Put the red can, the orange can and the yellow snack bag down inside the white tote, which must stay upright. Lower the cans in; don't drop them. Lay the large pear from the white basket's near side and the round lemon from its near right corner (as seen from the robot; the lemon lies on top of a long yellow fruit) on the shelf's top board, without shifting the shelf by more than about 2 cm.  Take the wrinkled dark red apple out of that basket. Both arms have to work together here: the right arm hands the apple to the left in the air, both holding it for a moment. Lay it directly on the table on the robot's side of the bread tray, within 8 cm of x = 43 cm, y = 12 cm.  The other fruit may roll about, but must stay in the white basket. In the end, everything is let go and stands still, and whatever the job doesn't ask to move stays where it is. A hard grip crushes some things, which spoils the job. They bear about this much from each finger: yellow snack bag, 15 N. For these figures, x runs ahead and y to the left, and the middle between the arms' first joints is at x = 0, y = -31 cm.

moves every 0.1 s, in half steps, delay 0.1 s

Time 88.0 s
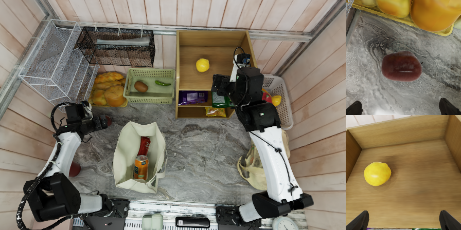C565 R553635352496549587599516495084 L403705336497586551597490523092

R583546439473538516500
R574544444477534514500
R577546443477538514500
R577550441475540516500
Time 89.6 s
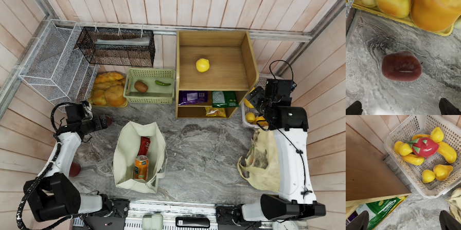C565 R591656336528576559568528432085 L403705336497586551597490523092

R559572491477536510500
R562570495479538510500
R560568495481540510500
R556560495483538507500
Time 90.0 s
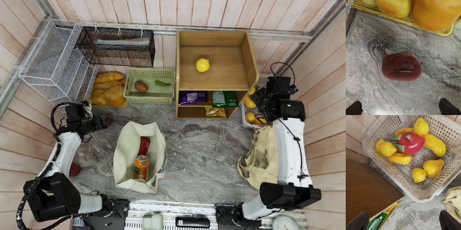C565 R599666339532582547554525420085 L403705336497586551597490523092

R556570497481540508500
R554576499479542508500
R550572498481540508500
R548580496479542508500
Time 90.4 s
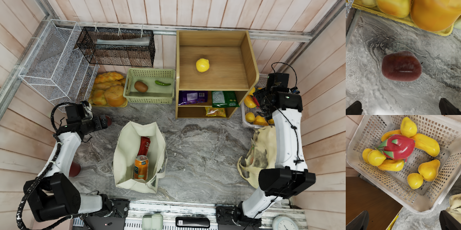C565 R606675344535585538539524411085 L403705336497586551597490523092

R545586492477544508500
R540578493478542506500
R537586489478544504492
R533592481476546504492
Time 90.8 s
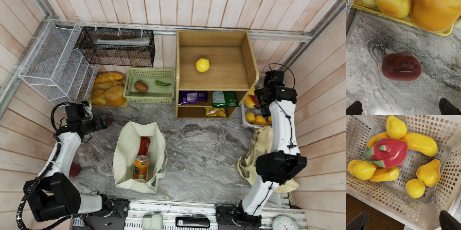C565 R612686349537589528522521405083 L403705336497586551597490523092

R530584479478544502495
R526580474478542502500
R521570466476538500500
R519560462478534500500
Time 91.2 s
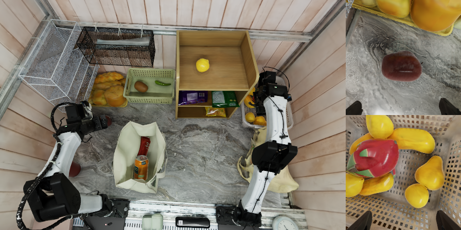C565 R614697352538591518504518402077 L403705336497586551597490523092

R517552460478530498500
R514542457478522498500
R512536457480520498500
R510534457480516498500
